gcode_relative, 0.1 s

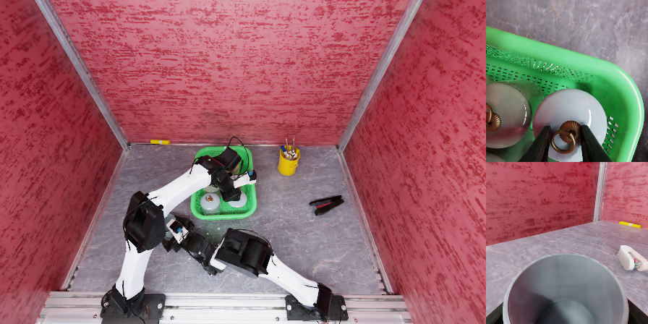R 263 239 54, 58 82 -1, 82 -58 0, 81. L 371 -28 124, 11 -35 -93, -94 -34 2, 28. Camera -96 -51 923, 62 0 -78, 1 -100 1

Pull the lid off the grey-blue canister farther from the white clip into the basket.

T1 G91 G1 X0.0 Y0.0 Z0.0 A0.0 B0.0 C0.0 S40.6
T2 G91 G1 X-0.3 Y0.8 Z-6.4 A0.6 B0.3 C-0.1 S17.1
